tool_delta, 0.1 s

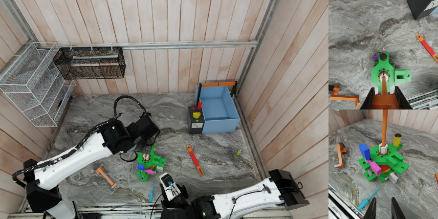R -21 754 221, -49 43 76, 84 0 55, 23. L -100 654 359, 12 88 47, 96 2 -29, 28. Camera 903, -2 78 63, 100 3 0

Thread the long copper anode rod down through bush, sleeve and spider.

R500500500500500500501 L499500500498503499472
